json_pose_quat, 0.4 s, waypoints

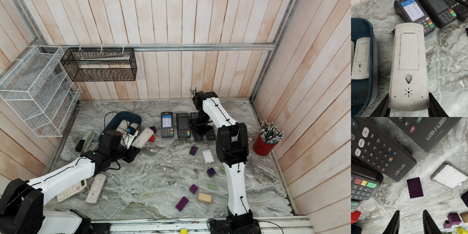R 400 -181 86, -14 15 -98, -75 -66 0, 32. L 328 124 114, 61 -40 -68, -54 -84 1, 48. Camera -138 -68 891, 64 -1 -77, -2 -100 -1
{"right": {"position": [0.400, -0.181, 0.086], "rotation": [0.042, -0.905, 0.412, 0.095], "gripper": 0.032}, "left": {"position": [0.328, 0.124, 0.114], "rotation": [0.116, 0.880, -0.258, 0.381], "gripper": 0.048}}

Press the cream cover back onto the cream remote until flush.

{"left": {"position": [0.445, 0.238, 0.122], "rotation": [0.067, 0.921, -0.171, 0.343], "gripper": 0.042}}
